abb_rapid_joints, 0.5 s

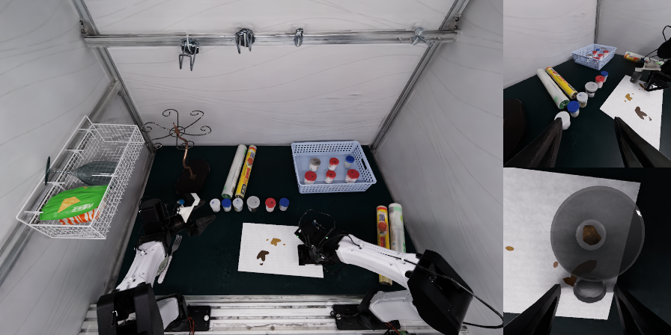R joints 43 81 41 -41 7 43, 187 -157 21, 18 0 -98, 0 -100 0, 72. L joints 13 69 32 3 64 33, 307 224 169, 56 -79 -26, -81 -58 0, 72. Camera -83 62 905, 62 0 -78, -1 -100 -1
T_ROB_R: MoveAbsJ [43.0,81.4,40.6,-41.4,7.3,42.6], vmax, fine, tool0;
T_ROB_R: g_MoveTo 71.9;
T_ROB_L: MoveAbsJ [13.5,69.4,31.6,2.6,64.1,32.7], vmax, fine, tool0;
T_ROB_L: g_MoveTo 72.1;

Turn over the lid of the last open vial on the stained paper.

T_ROB_R: MoveAbsJ [43.0,81.4,39.8,-41.1,7.1,42.6], vmax, fine, tool0;
T_ROB_R: g_MoveTo 73.3;
T_ROB_L: g_MoveTo 72.3;
